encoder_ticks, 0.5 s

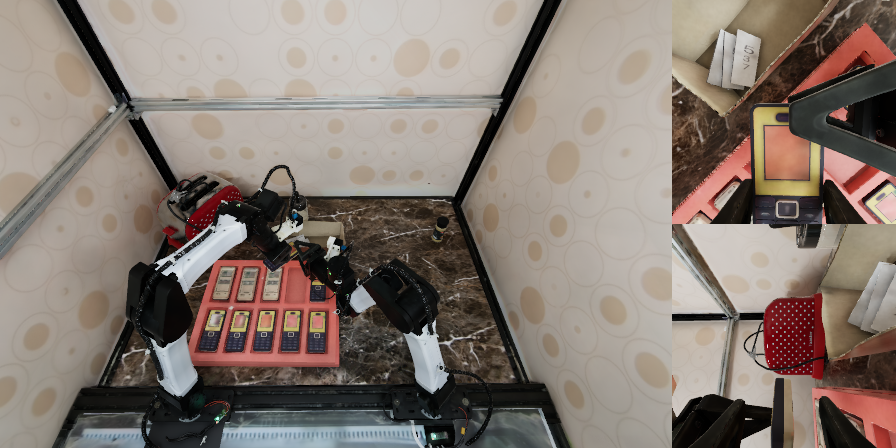R joints 41 120 50 69 -5 90, 397 49 135, 71 70 -1, -1 -1 -100, 56. L joints -26 108 98 -63 6 18, 368 101 153, 21 -21 -96, -72 -70 0, 48. Camera -129 -55 885, 64 -1 -77, -1 -100 0
2511,3410,2614,2837,1996,3068,56,1750,3279,3157,1329,2111,2253,48

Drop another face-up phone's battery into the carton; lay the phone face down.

2516,3409,2604,2849,1997,3098,28,1750,3279,3157,1329,2111,2253,37
